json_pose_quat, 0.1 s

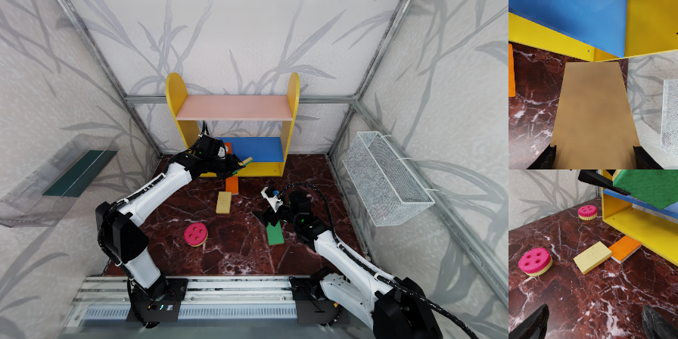R 270 -87 183, 50 77 -38, 81 -57 -9, 87. L 413 7 248, 42 -62 -66, 7 -71 70, 53. Camera -50 -59 799, 64 0 -77, 0 -100 0
{"right": {"position": [0.270, -0.087, 0.183], "rotation": [0.290, -0.750, -0.359, -0.474], "gripper": 0.087}, "left": {"position": [0.413, 0.007, 0.248], "rotation": [0.365, 0.905, 0.115, 0.186], "gripper": 0.053}}

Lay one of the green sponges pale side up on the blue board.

{"right": {"position": [0.251, -0.128, 0.108], "rotation": [0.209, -0.898, -0.199, -0.332], "gripper": 0.088}, "left": {"position": [0.478, 0.002, 0.243], "rotation": [0.226, 0.894, 0.024, 0.386], "gripper": 0.038}}
